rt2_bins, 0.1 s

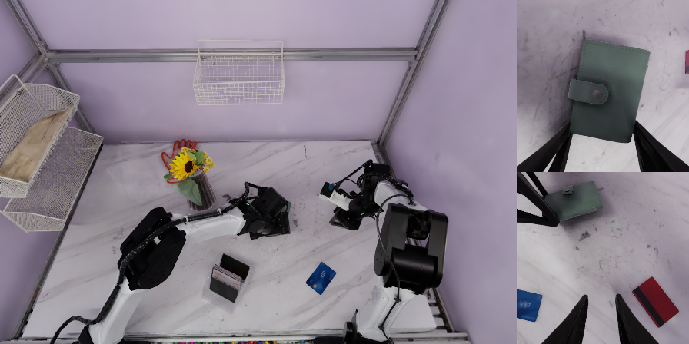R 358 -310 69, 24 43 -87, 87 -50 -1, 33. L 346 -120 28, 33 -33 -88, -3 -94 34, 78. Camera -115 -65 882, 63 -1 -78, -2 -100 0

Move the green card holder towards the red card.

0 129 131 128 128 128 128 166 128 130 128 118 132 137 155
